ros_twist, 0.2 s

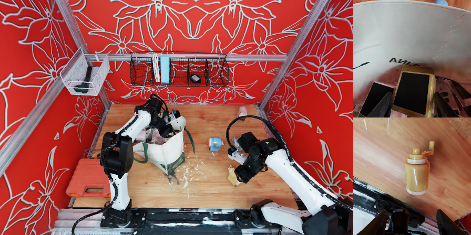R 157 -248 139, -1 0 -100, 59 -81 0, 66. L 394 88 145, 8 -62 -78, -93 -33 16, 56. Camera -135 67 880, 65 0 -76, 0 -100 0

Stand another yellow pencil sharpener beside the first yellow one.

right_twist: {linear: {x: 0.000, y: 0.000, z: 0.000}, angular: {x: 0.00, y: 0.00, z: 0.00}}
right_gripper: {position: 0.067}
left_twist: {linear: {x: -0.004, y: 0.029, z: 0.051}, angular: {x: -0.02, y: 0.00, z: -0.03}}
left_gripper: {position: 0.015}
